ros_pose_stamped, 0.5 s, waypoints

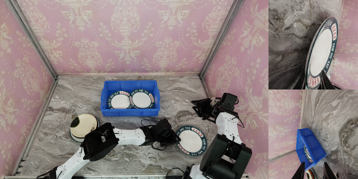R 355 -377 169, 71 40 -58, -50 -28 -82, 34. L 210 -289 27, 6 -82 -57, 3 -57 82, 27. Camera -118 -49 887, 63 0 -78, 0 -100 -1
right_pose: {position: {x: 0.3554, y: -0.3770, z: 0.1694}, orientation: {x: -0.765, y: 0.450, z: -0.230, w: 0.399}}
right_gripper: {position: 0.0338}
left_pose: {position: {x: 0.2098, y: -0.2886, z: 0.0267}, orientation: {x: 0.886, y: 0.026, z: 0.021, w: 0.462}}
left_gripper: {position: 0.0271}

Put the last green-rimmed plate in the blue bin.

right_pose: {position: {x: 0.3553, y: -0.3768, z: 0.1694}, orientation: {x: -0.765, y: 0.450, z: -0.231, w: 0.399}}
right_gripper: {position: 0.0351}
left_pose: {position: {x: 0.2085, y: -0.2855, z: 0.0293}, orientation: {x: 0.891, y: 0.034, z: 0.016, w: 0.453}}
left_gripper: {position: 0.0000}
